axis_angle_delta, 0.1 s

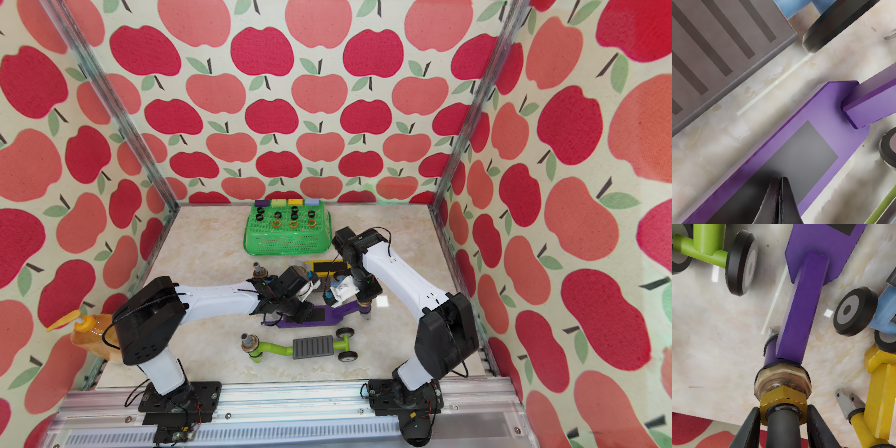R 227 -196 142, 2 -14 -99, 92 39 -4, 30. L 221 -27 33, 15 -46 -87, -60 -74 29, 0. Camera -142 -90 879, 66 -3 -75, -2 -100 2

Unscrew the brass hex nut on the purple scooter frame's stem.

right position: -0.4 0.4 -0.2; rotation: 0.16 0.33 0.93 6.1; gripper: 5.2
left position: -1.1 1.8 -2.1; rotation: 0.88 0.47 0.08 5.7
